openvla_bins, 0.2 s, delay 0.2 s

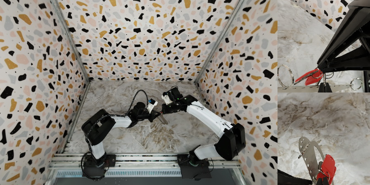R 174 131 822, -35 35 87, 92 -3 38, 2. L 146 152 822, 92 0 38, 36 31 -88, 2. Camera 874, 3 -64 -76

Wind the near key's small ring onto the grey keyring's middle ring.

128 128 128 131 128 131 0 128 128 130 149 128 138 0
